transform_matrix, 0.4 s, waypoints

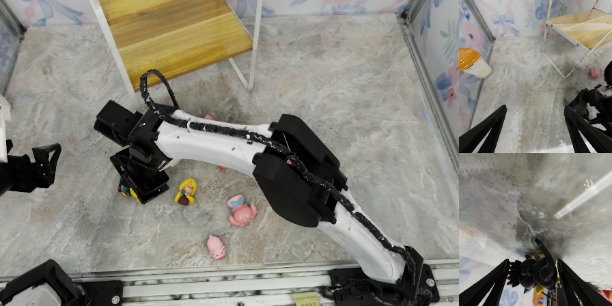R 227 194 23, -9 41 -91, -79 -59 -18, 72. L 252 345 173, 81 -12 -57, -15 -99 0, 92. Camera -41 -4 701, 45 -2 -89, -5 -100 0
right matrix: 0.608 -0.788 -0.092 0.227 -0.698 -0.587 0.410 0.194 -0.377 -0.185 -0.907 0.023; gripper: 0.072
left matrix: 0.564 -0.146 0.813 0.252 -0.084 -0.989 -0.119 0.345 0.821 -0.001 -0.570 0.173; gripper: 0.092

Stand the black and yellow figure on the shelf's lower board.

right matrix: 0.612 -0.783 -0.110 0.226 -0.693 -0.599 0.402 0.188 -0.381 -0.170 -0.909 0.042; gripper: 0.068
left matrix: 0.564 -0.147 0.813 0.253 -0.085 -0.989 -0.120 0.345 0.821 -0.001 -0.570 0.173
